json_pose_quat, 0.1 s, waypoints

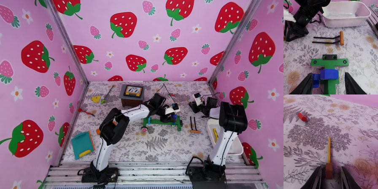R 492 -344 13, 76 37 -53, 44 -90 1, 36. L 312 -147 116, -6 -83 -56, -100 8 -1, 53. Camera -122 61 885, 64 0 -77, -1 -100 -1
{"right": {"position": [0.492, -0.344, 0.013], "rotation": [0.104, -0.852, -0.202, -0.473], "gripper": 0.036}, "left": {"position": [0.312, -0.147, 0.116], "rotation": [0.344, 0.597, -0.650, 0.322], "gripper": 0.053}}

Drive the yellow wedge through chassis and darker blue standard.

{"right": {"position": [0.496, -0.341, 0.012], "rotation": [0.109, -0.854, -0.198, -0.469], "gripper": 0.035}, "left": {"position": [0.312, -0.145, 0.113], "rotation": [0.337, 0.603, -0.648, 0.320]}}
